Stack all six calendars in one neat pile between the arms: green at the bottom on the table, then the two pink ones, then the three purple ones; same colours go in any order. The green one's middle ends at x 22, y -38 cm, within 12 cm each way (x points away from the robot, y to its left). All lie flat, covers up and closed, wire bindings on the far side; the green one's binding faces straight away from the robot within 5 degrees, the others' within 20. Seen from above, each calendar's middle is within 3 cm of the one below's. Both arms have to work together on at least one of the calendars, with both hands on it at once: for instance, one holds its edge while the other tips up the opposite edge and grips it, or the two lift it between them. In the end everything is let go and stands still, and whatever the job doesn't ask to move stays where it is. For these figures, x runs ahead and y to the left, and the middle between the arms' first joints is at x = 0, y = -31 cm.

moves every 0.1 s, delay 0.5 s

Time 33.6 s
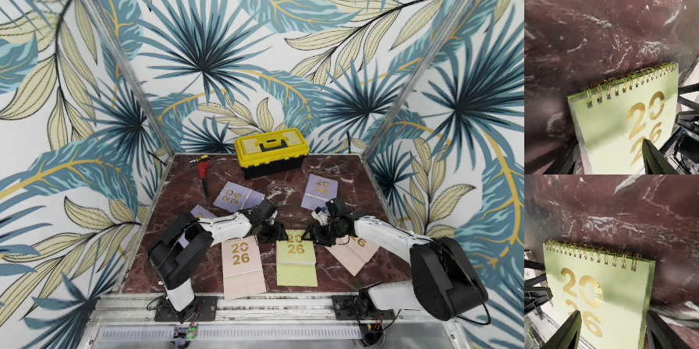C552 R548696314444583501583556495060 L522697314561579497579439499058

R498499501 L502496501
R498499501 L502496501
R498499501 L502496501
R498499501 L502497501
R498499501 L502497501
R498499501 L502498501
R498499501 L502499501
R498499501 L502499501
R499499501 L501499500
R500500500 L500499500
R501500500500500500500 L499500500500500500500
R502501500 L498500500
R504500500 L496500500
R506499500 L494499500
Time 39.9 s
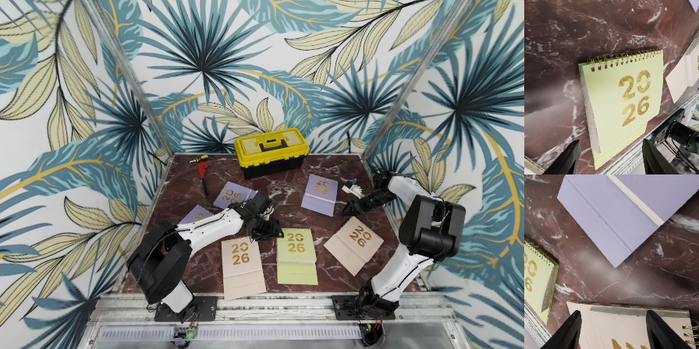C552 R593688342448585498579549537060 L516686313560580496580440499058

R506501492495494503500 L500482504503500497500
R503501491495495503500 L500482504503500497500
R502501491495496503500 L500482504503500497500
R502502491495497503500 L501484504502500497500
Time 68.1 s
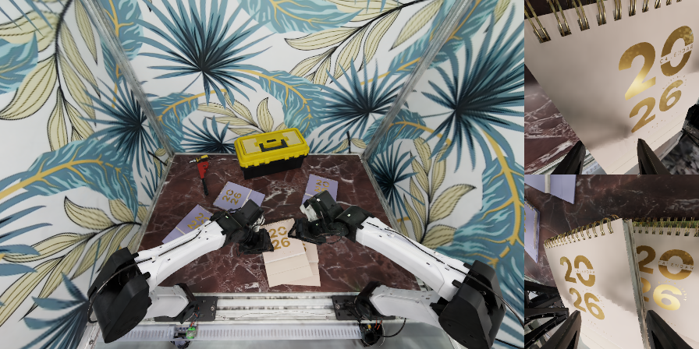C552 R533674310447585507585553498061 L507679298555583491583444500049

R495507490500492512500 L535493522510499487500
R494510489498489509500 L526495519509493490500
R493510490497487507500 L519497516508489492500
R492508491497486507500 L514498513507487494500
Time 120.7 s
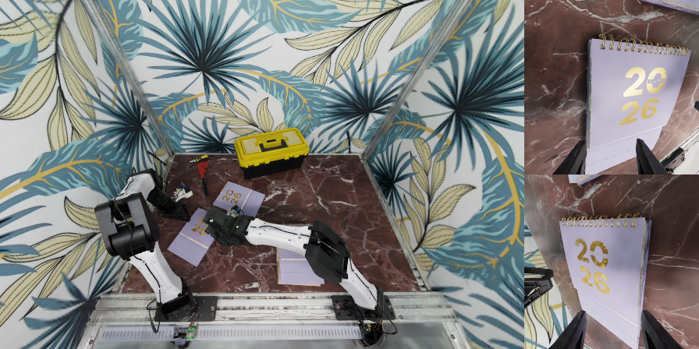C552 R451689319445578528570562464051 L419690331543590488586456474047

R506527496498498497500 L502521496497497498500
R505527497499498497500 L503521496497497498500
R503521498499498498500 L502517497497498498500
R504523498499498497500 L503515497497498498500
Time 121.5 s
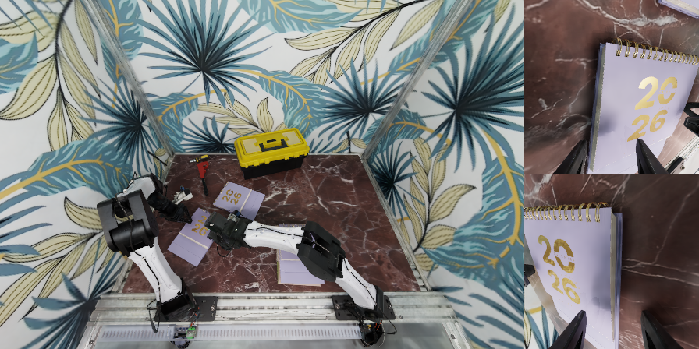C552 R452699317448582524574557465051 L419696331548587489584451478047

R505531497497498493500 L508510496498498498500
R505531497497498493500 L509508494498498498500
R506531497496498492500 L509505495
R510531495496498492500 L508504496
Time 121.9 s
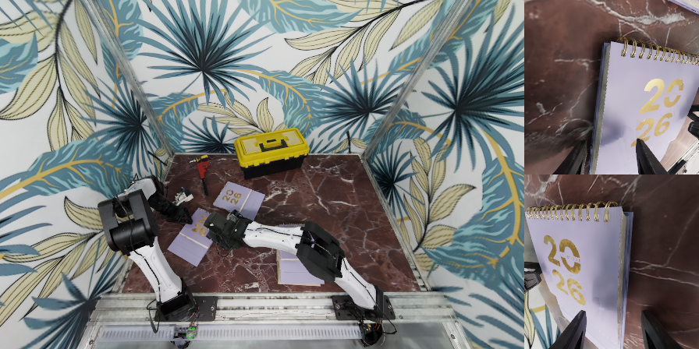C552 R450699317446581524573559466051 L419698331548587489584451478047

R513531494496498491500 L506504497
R514531494496498491500 L506504497
R514531494496498491500 L506504497
R514531494496498491500 L506504497
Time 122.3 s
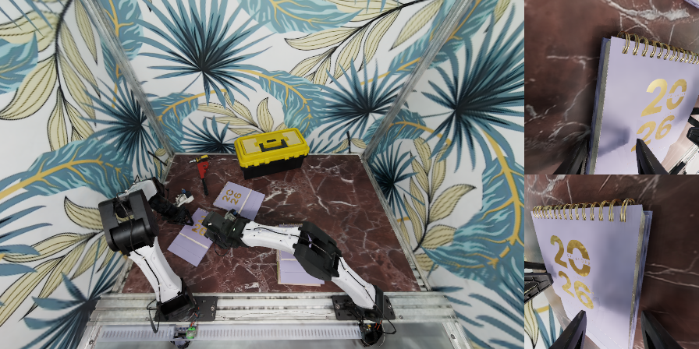C552 R447698318444579525572561467051 L420699330549587489584450480047

R514531493496498492500 L506504497
R514531494496498492500 L505504497
R514530494496499492500 L505504497
R509525496497499495500 L509502493496501497500
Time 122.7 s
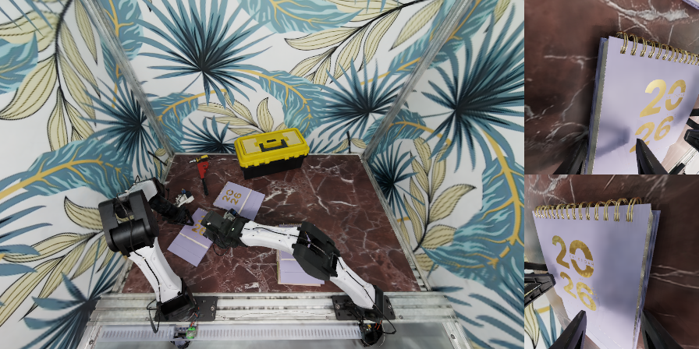C552 R447698319445579525572561467051 L421699330549587489584450480047

R504519498498499497500 L512500490494500495500
R502510499499499499500 L515495487493500494500
R500502501500499501500 L518490484492500492500
R507493499500496500500 L525487480492499492500
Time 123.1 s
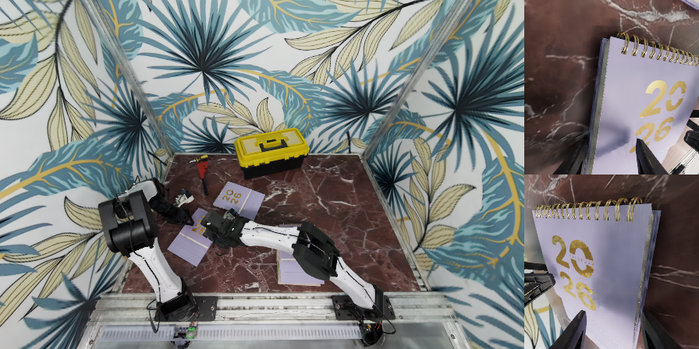C552 R447699319445579525572561467051 L421700330549587490585450481047

R515485496500494500500 L532484475492497492500
R529486492499489498500 L543485467492495492500
R538487489498486497500 L552486463492493491500
R528486492499488500500 L544487471494493491500
R526485493500487501500 L543489476496491492500
R528485493500486501500 L544491477497489492500
R523485494501488502500 L539492479497490492500
R525484493501486501500 L541490480498490491500
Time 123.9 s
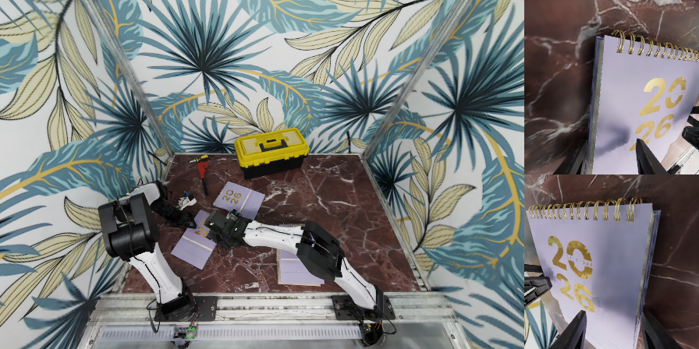C552 R451699317446582522576558469051 L425699326548587489585451482047

R526483492501485502500 L543491482499489492500
R523483493501487502500 L539492485499491492500
R525484490501486502500 L541492485500491492500
R525484489501485502500 L541494486501490492500
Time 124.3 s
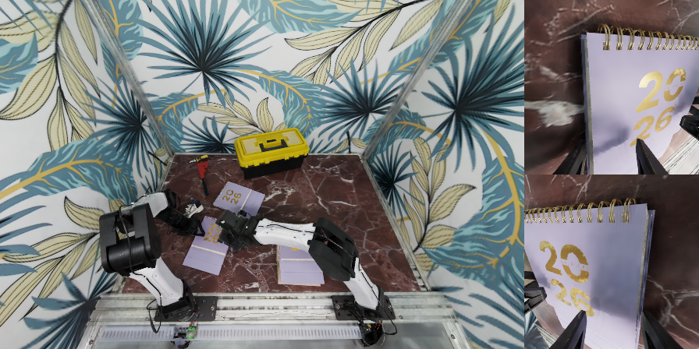C552 R464699313451586512583551478051 L437699317548587490586451487047

R519483490501487503500 L535494489501491492500
R516484491501488504500 L531493493501492492500
R512485492501489505500 L528495498502492492500
R514493492500492502500 L517499501502493496500
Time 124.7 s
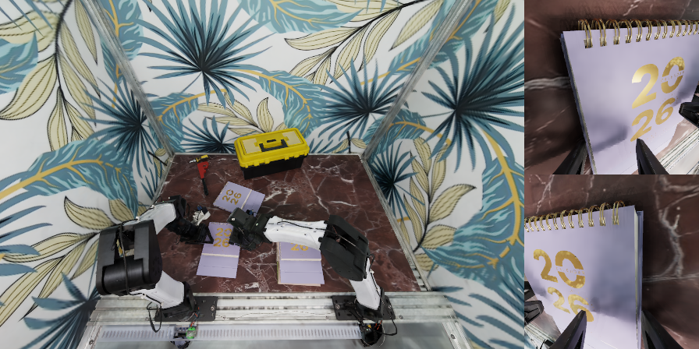C552 R474699311455589505588546487051 L446698310549587493587450493047

R515500494499496499500 L506502505502495499500
R510501496 L500502509501496499500
R516503495498499499500 L494503508
R521505495498499498500 L490503507502498500500
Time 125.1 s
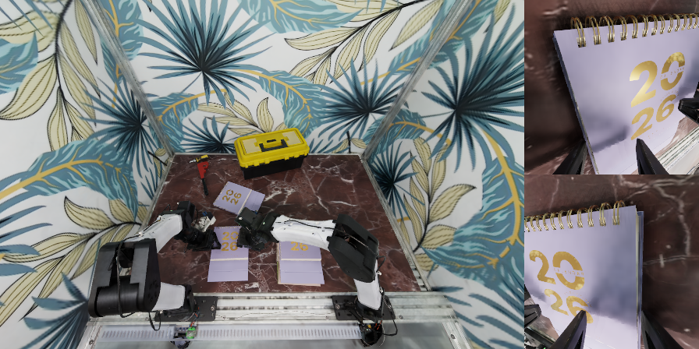C552 R482700309458591500591542496051 L455699305550586496587450498047

R523506495497499497500 L489503506
R521508493497499496500 L492504505
R520511492496500495500 L496506504
R518512492496500494500 L498506503
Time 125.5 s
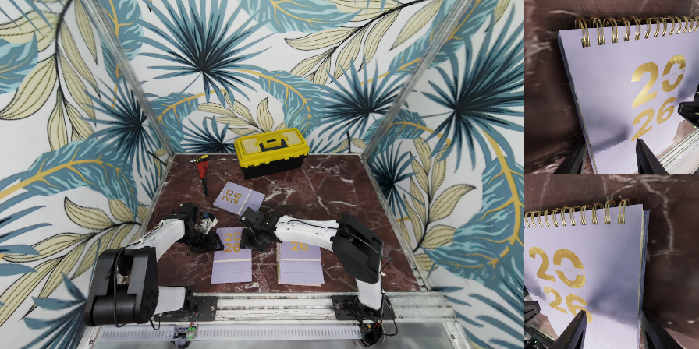C552 R484700308458591499591542500051 L457699304550586498586450501047

R517513492496500494500 L500507503
R515513492496500494500 L502507503
R513513493496501494500 L503507503
R511512493496501493500 L505506502
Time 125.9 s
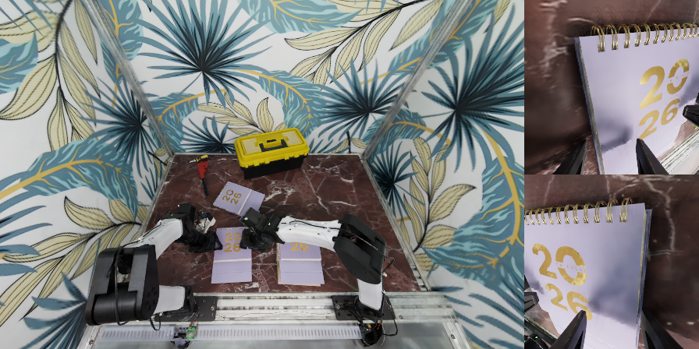C552 R485700308456590499590544502051 L456699304551586499586449502047

R509511494496501493500 L505505501
R509511494496501493500 L503505501
R510512494496501494500 L502505501
R510511494497501495500 L501504500
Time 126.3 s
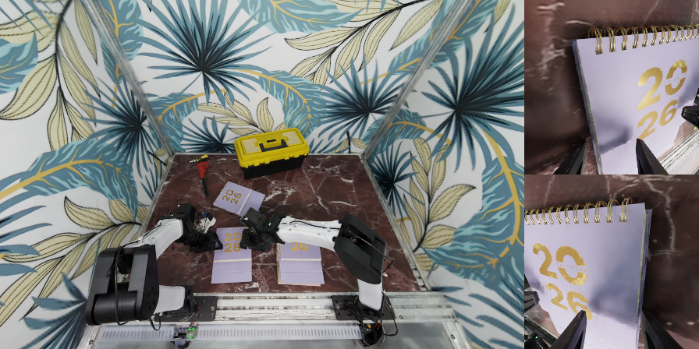C552 R485700308455589499589545502051 L456699305551586500586449502047

R510511494497501495500 L501504500
R510511494497501495500 L501504500
R510511494497501495500 L501504500
R510511494497501495500 L501504500
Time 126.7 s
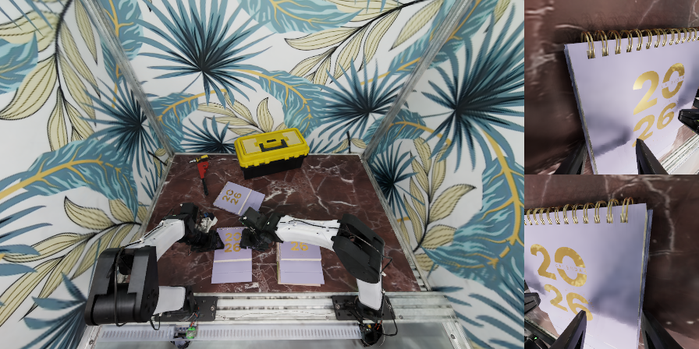C552 R485700308457590498590543502051 L457699305551586500586449502046

R510512494497501495500 L501504501
R503508496498500499500 L504502501500501498500
R496504497499500503500 L508500501500501495500
R489499498500499506500 L511498501500501493500
R482494500501498510500 L513495501500501491500
R479489501502498511500 L515493501500501490500
R476485502502498513500 L517490500500502489500
R474478502503498514500 L517485503502502489500
R473471503503498515500 L517479506503502489500
R473454504504498516500 L518467506503502489500
R473438505505498517500 L519455507504502489500
R480420505505498517500 L526441506504502489500
R479423506506498518500 L523452504502501489500
R477429506506498520500 L520468499499501490500
R481425506506498520500 L523463499498501489500
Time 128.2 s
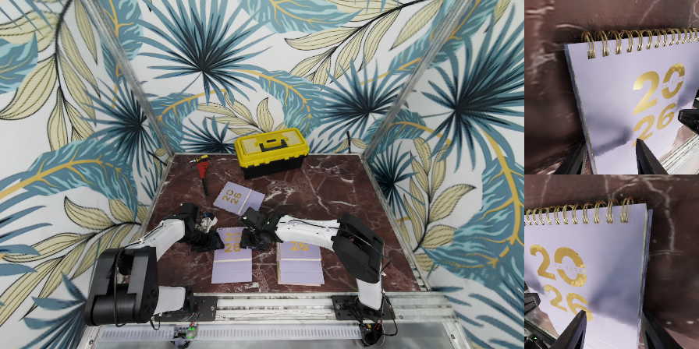C552 R485700308457590498590543501051 L457699305550586500586450502047

R494422504505499519500 L535453500499502490500
R492424505506499520500 L533455502501502490500
R501422504506499520500 L540451502502502489500
R504432503506499520500 L544460500500502490500
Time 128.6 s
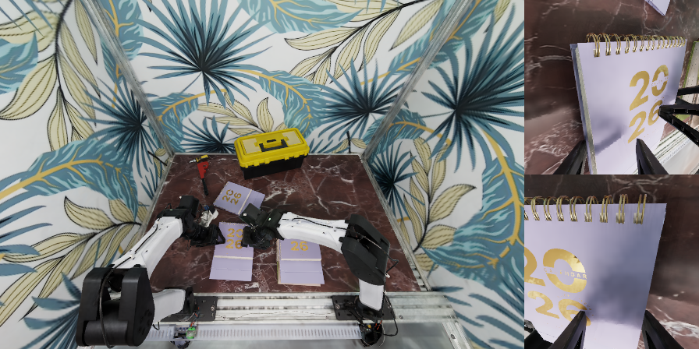C552 R487693307460591497591541501051 L460687307551586504586449497047

R512438502506499520500 L552462501499503490500
R510442504507498521500 L550467502499502490500
R509446505507498522500 L550472503499501491500
R510451505507498522500 L552477505499501491500
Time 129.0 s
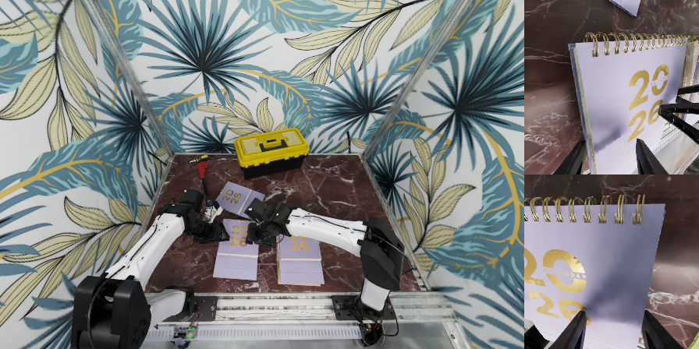C552 R492684307460592497592540499051 L465679307552585503585448495047

R510456503507498522500 L553480508500502492500
R512459502507497522500 L556482512502501491500
R513462501507496521500 L558481516505500490500
R512465501507495520500 L558481518507500489500
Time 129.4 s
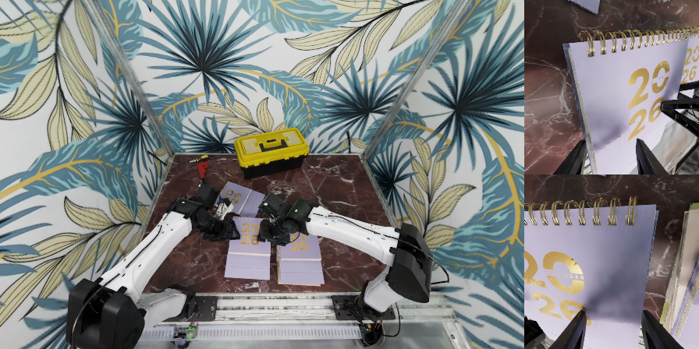C552 R504676306461592499592539496051 L477671306553585499584447493047

R514469500507494519500 L560480520508499489500
R517473498506493518500 L563480522509499488500
R516476496505493518500 L563480523509498488500
R518480494504493517500 L564482523510498487500
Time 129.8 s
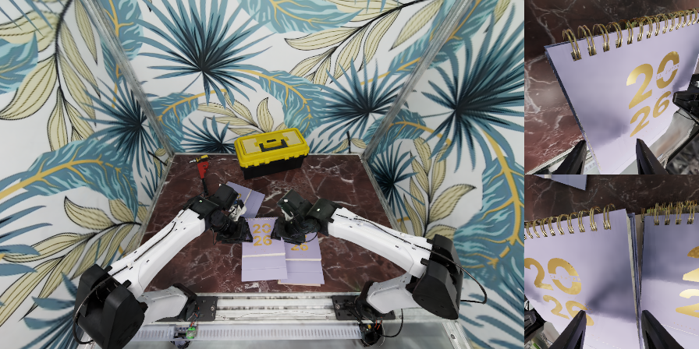C552 R516672307458591502591542493052 L489670303552585492585448494047

R519483493504492516500 L565483523510498487500
R518486492504492516500 L564483523510498486500
R518492491503492515500 L564488524510498486500
R518499490503491515500 L564492524510497486500
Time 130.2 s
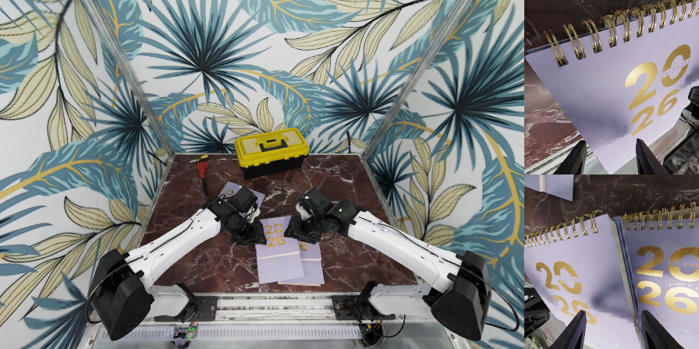C552 R528670308455589504589545492052 L501671301551585489585448494047

R512499489503491514500 L558492524511497487500
R503500490503492513500 L547496523510497487500
R494500491504492513500 L536498523510497488500
R492503493502492511500 L525500521510495490500
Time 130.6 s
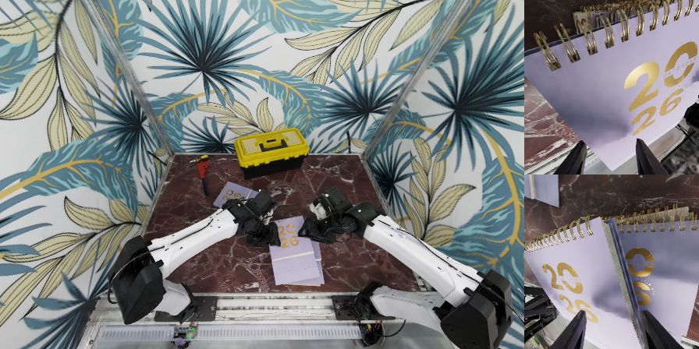C552 R539671309453588505588547492052 L512673301550586488586449494047

R491503496501492509500 L518503517509494493500
R491500500501492508500 L513503514507493495500
R494499500501494507500 L508502514507494497500
R497495500502496507500 L504503513506495499500
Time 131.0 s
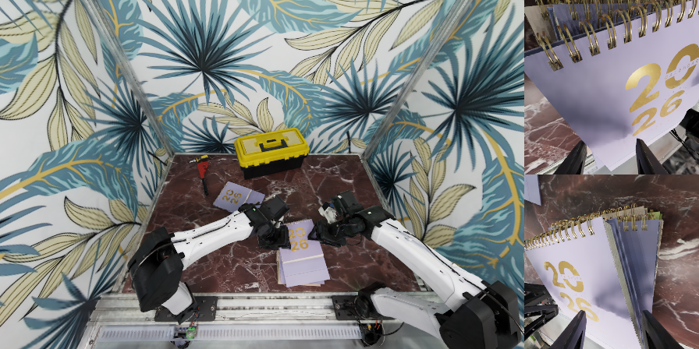C552 R549676307452588503587548493052 L522678300550586488586449495047

R498493499503498506500 L500504512506496501500
R500493498502499504500 L497504512505497502500
R502494497502499503500 L494505511505497503500
R504495497501500502500 L492505511504497504500
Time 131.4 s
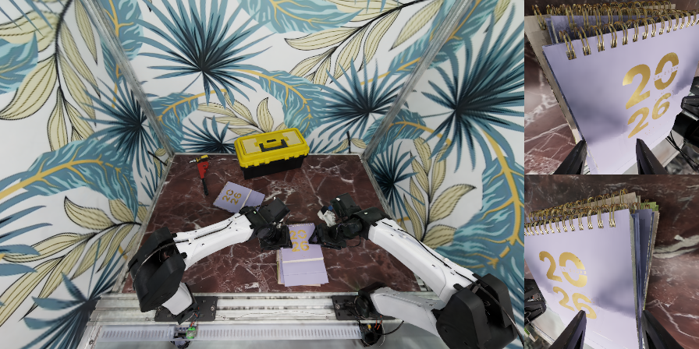C552 R550681306453588498588547495052 L523680301552585492585447497047

R505496496 L489506510504496505500
R504495496 L490506510504497504500
R502495496 L494503509504497503500
R501495496 L498499510505498501500
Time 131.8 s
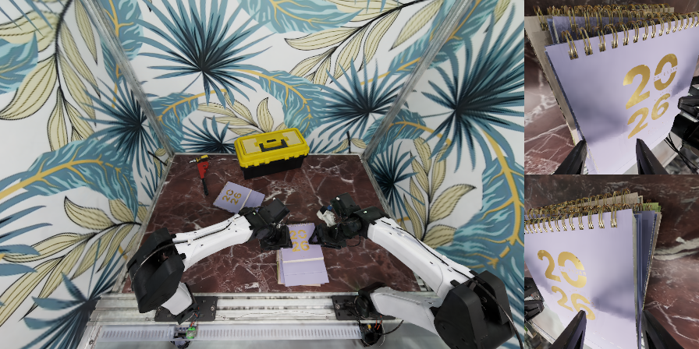C552 R551681306452588497588548498052 L523680302553585493585447498047

R501495496 L499497511505498500500
R501495497 L499497511505498500500
R500495496 L499497511505498500500
R500495496 L500497509504498500500
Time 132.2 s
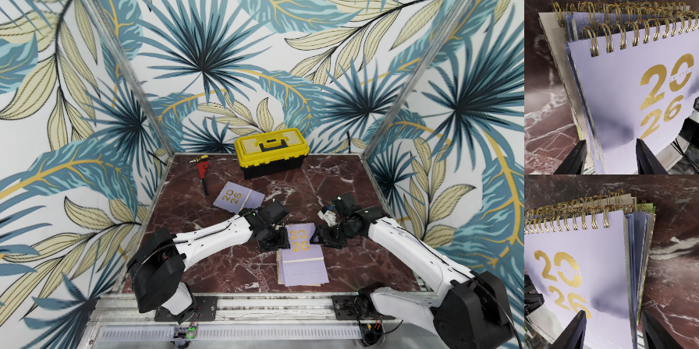C552 R552681306453588497588547497052 L521682301550587494587450499047

R499496496 L501496508503499499500
R500499497 L501496506
L502496505
L503496504
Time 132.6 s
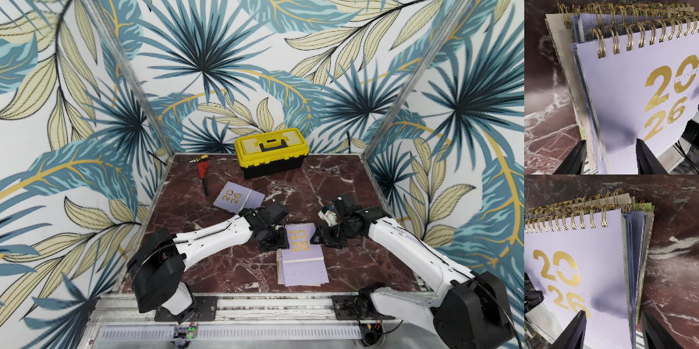C552 R552681306452588497588547497052 L521682302549587495587451499047

L503496502
L502497501
L502497501
L502497501
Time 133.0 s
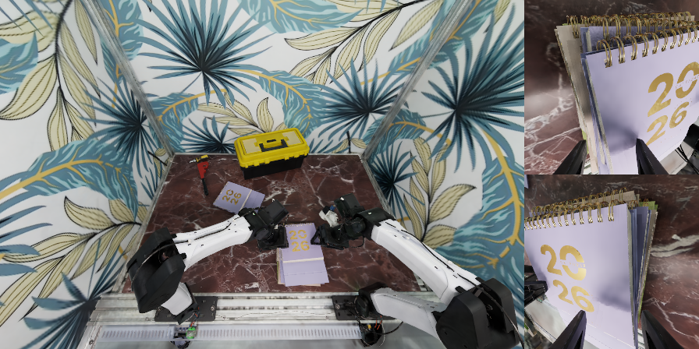C552 R552680305451587498587549498052 L520683303548588497588452499047

L501498501
L501498501
hold
hold
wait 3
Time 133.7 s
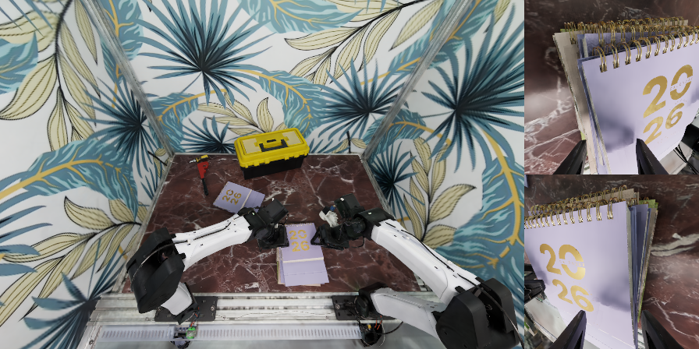C552 R552680305450587498587550498052 L520682304549587498587451499047

R505498501 L496497499
R510496501 L491494500500500499500
R511492500 L488490500
R510487499 L487489498
R500478504503496500500 L481496497498500502500
R492469510506494501500 L477502498498499502500
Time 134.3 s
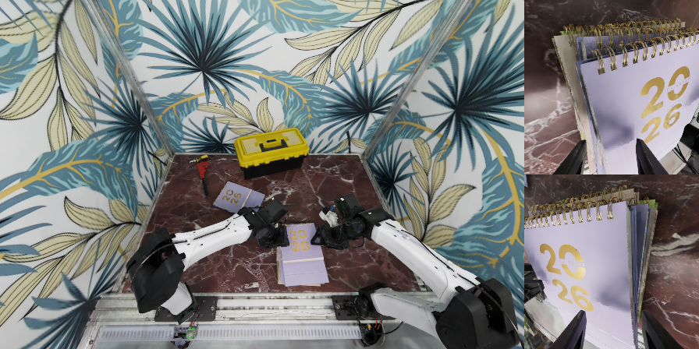C552 R552680305450587498587550498052 L521682304549587498587451499047

R480469520509491502505 L468505501498497502500
R472474524510488503505 L460509501497496502500
R474484522508489502500 L464511499497497502500
R472488526510488503500 L464512499497497502500
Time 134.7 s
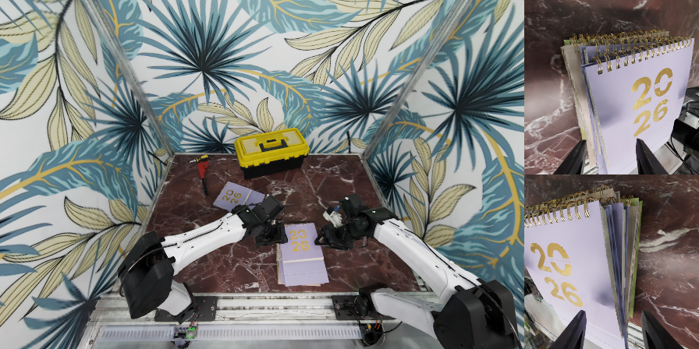C552 R556679305451587497587548496052 L518677306552585501585448498047

R469487531513487504500 L464511498497498501500
R469487532513487504500 L465511498496498501500
R466488535515487504509 L464510499496498501500
R464488536515486505509 L463510498496498500500
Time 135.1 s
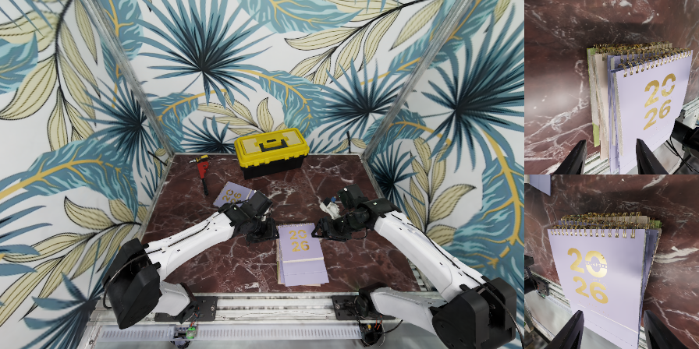C552 R551671310450587499586550507056 L509675309553585505585447502047

R466489534515487505505 L465511496496498500500
R465490535515486505500 L464511496496498500500
R463490536516485505500 L465510496496499500500
R464490534515486505500 L468511496496499500500
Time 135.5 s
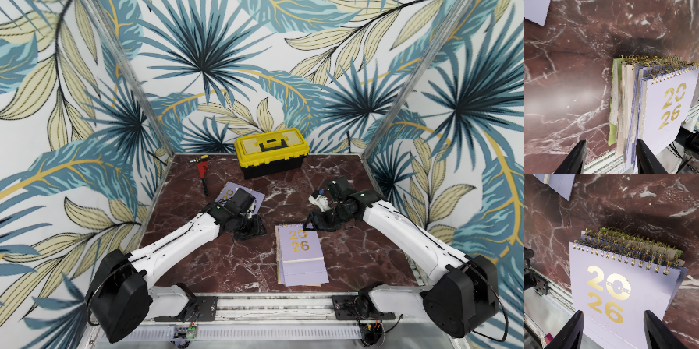C552 R543670317448586500584551520058 L499675312553584508584446507047

R462490534515485506509 L467511495495499500500
R462491534515485506509 L466511495495499499500
R464491532514486506500 L468510494495499499500
R462493532515485506500 L468511494495499499500
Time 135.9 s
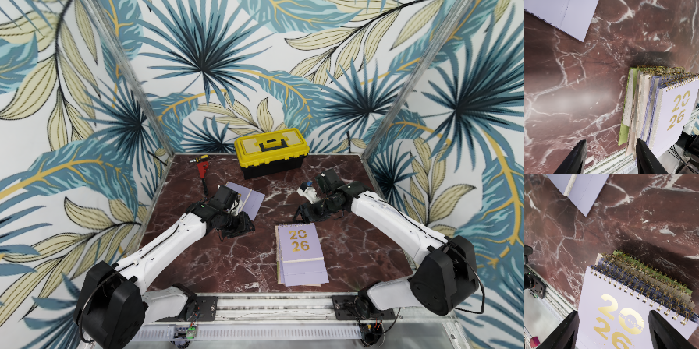C552 R535669325446584502579550536064 L487675315554583512582445511047

R461495533515484506500 L468511493495500498500
R462495531515485506500 L471511493495500498500
R461499531515485506509 L471513494495500497500
R461502530515484506508 L472515495495500497500
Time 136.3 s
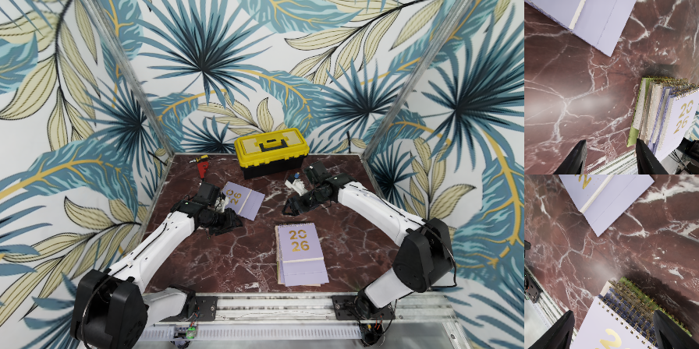C552 R525669335443582503571548551073 L475675318554583516581444516047

R462502530514485506505 L473516496494500497500
R462506531514485506505 L474517497494500496500
R462509530514485506505 L474516499495500496500
R461510529514485506500 L473514501496499496500
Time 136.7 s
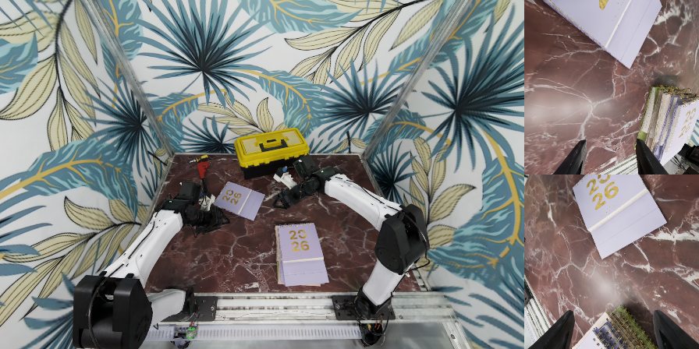C552 R517670343440580504563544564073 L464675320553582520580443520047

R461514528514485506500 L473515502497499496500
R461517526514485506500 L474516503498499495500
R462518526514485506500 L475518502497499495500
R465518523513486506507 L479517502497499495500
